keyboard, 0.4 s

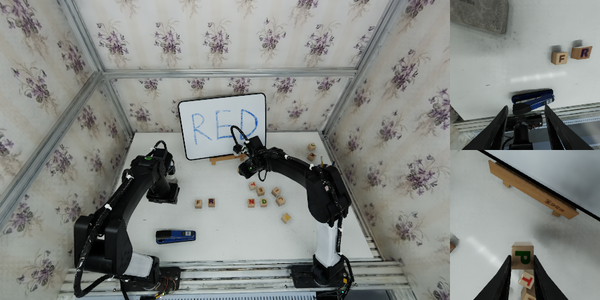R 91 790 552, -33 87 37, 75 0 66, 29. L -213 743 372, 5 100 3, 99 -5 -10, 53. Camera 875, 1 76 65, 100 -1 0

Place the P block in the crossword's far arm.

R> a40 f10 s44 i3 q35 l1 x10 L> a41 r5 s14 i3 e1
